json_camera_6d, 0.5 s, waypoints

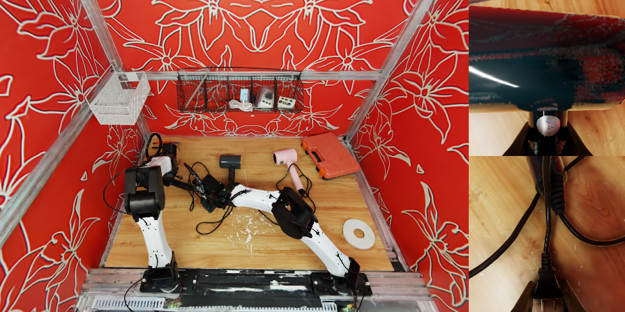R -125 206 970, -43 28 85, 60 -62 51, 27. L -331 114 1031, -36 39 85, 32 -80 50, 34. Camera 889, -1 -65 -76
{"right": {"position": [-0.125, 0.206, 0.970], "rotation": [-0.671, -0.735, -0.096, 0.601, -0.615, 0.510], "gripper": 0.027}, "left": {"position": [-0.331, 0.114, 1.031], "rotation": [-0.874, -0.456, -0.165, 0.324, -0.802, 0.502], "gripper": 0.034}}

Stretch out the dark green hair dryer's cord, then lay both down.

{"right": {"position": [-0.122, 0.193, 0.953], "rotation": [-0.676, -0.732, -0.085, 0.601, -0.614, 0.511], "gripper": 0.048}, "left": {"position": [-0.326, 0.104, 1.013], "rotation": [-0.878, -0.451, -0.159, 0.322, -0.803, 0.501], "gripper": 0.058}}
